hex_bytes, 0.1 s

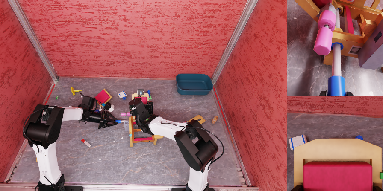R 1 741 550, -4 45 89, 100 -3 6, 70. L -137 819 472, 93 37 0, 10 -26 -96, 18. Camera 872, 2 78 63, 100 -2 0

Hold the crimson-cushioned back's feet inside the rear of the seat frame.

8018048138197FC7FA55C7FA8037ED8187DC7EDD90
